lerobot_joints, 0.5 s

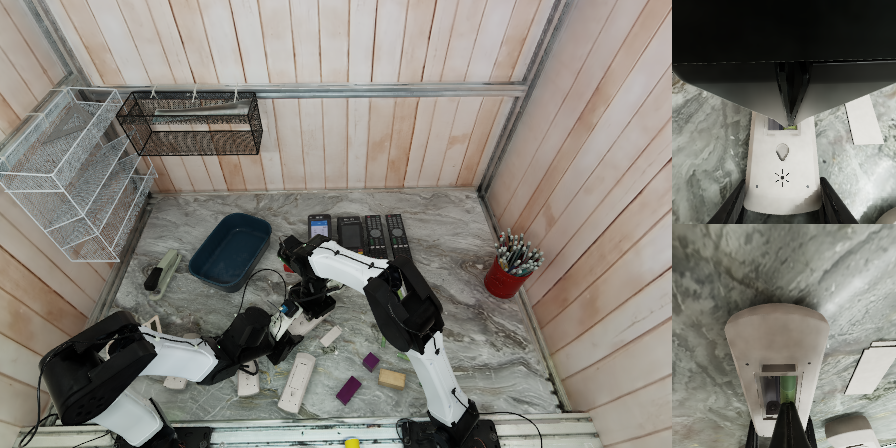R joints 43 124 96 -63 -10 92, 276 -3 32, -13 12 -98, -74 -67 2, 0. L joints -47 92 23 30 1 0, 243 41 16, 51 -58 -64, -75 -66 0, 48. Camera -138 -68 891, 64 -1 -77, -2 -100 -1
{"right_j1.pos": 43.4, "right_j2.pos": 123.7, "right_j3.pos": 95.7, "right_j4.pos": -62.6, "right_j5.pos": -9.8, "right_j6.pos": 91.6, "right_grip.pos": 0, "left_j1.pos": -46.6, "left_j2.pos": 92.0, "left_j3.pos": 22.8, "left_j4.pos": 29.7, "left_j5.pos": 0.9, "left_j6.pos": 0.4, "left_grip.pos": 52}

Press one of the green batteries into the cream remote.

{"right_j1.pos": 43.0, "right_j2.pos": 120.1, "right_j3.pos": 96.3, "right_j4.pos": -65.8, "right_j5.pos": -9.8, "right_j6.pos": 90.3, "right_grip.pos": 0, "left_j1.pos": -46.6, "left_j2.pos": 92.0, "left_j3.pos": 22.8, "left_j4.pos": 29.7, "left_j5.pos": 0.9, "left_j6.pos": 0.4, "left_grip.pos": 44}
